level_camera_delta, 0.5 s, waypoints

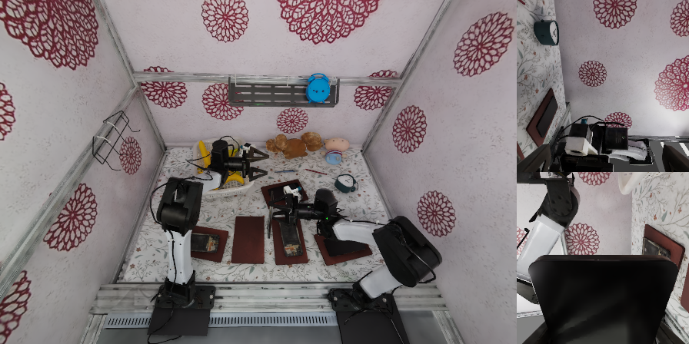R 67 683 386, -99 8 7, 8 99 -8, 73. L 38 639 563, 100 1 -2, 1 -100 3, 92. Camera 876, 2 77 64, 100 -2 0

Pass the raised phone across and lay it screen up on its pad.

R474550498481512457460 L500500500500500501501
